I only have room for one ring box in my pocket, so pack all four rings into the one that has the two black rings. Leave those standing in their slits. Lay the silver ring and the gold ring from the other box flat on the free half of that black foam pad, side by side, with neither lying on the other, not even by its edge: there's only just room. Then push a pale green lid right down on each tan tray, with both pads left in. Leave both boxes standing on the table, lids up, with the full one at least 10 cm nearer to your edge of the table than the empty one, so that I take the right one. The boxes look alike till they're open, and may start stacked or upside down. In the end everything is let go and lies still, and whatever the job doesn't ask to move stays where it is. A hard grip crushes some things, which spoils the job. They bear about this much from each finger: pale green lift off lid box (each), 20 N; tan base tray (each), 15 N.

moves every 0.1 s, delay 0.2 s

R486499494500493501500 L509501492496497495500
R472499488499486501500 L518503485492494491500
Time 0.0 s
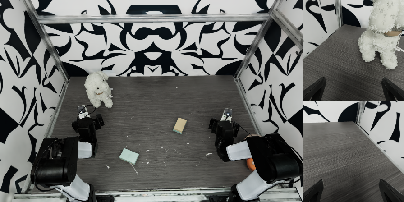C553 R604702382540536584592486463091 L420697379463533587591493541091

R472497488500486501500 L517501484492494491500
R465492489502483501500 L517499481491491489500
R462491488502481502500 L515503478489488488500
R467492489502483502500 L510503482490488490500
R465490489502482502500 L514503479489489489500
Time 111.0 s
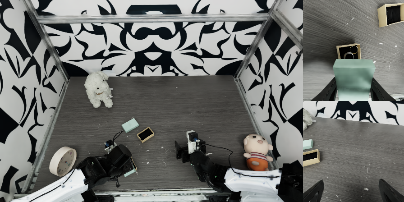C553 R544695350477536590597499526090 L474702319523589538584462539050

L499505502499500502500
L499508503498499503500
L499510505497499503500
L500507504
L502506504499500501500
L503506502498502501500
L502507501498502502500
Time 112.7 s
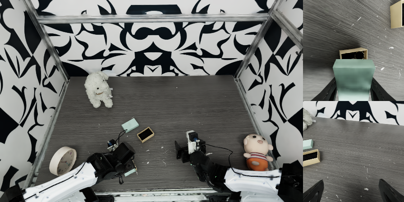C553 R544695350477536590597499526090 L474708321517593533586470542050

hold
L501501502
L502501505500499499500
L503500507501499498500
L504500508
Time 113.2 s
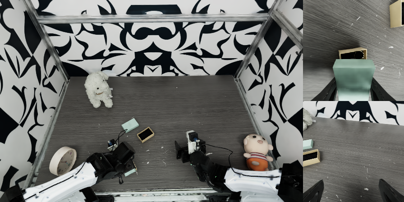C553 R544695350477536590597499526090 L474708321517593533586469541050

L504500508
L503501507501501499500
L503500506
L503499506
L503502505498500501500
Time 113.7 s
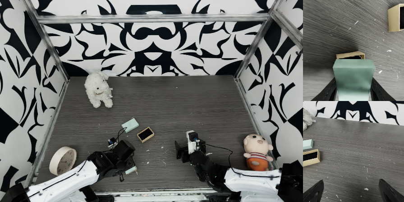C553 R544695350477536590597499526090 L475708323518592534585468542050

L503504505495500504500
L503504505492499505500
L503503505491499505500
L500504502490499506500
L499506499489499507500
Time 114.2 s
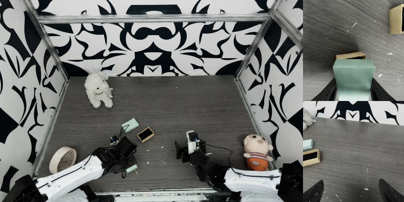C553 R544695350477536590597499526090 L476710326516594530586472543050

L498507497488500507500
L497507496488499508500
L496508494487499508500
L495509493486499509500
L493510492486499509500
